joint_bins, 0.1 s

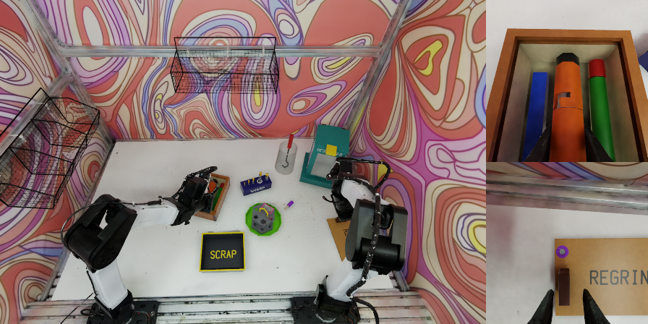R joints -14 96 60 -46 23 70, 290 -443 63, 3 -40 -91, -100 -7 0, 30. L joints -35 105 52 7 -12 -11, 390 81 43, 67 -21 -71, -30 -95 0, 28. Camera -124 -49 874, 64 -2 -77, -3 -100 0

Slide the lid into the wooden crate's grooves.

128 129 127 129 128 128 86 128 128 128 128 128 127 0
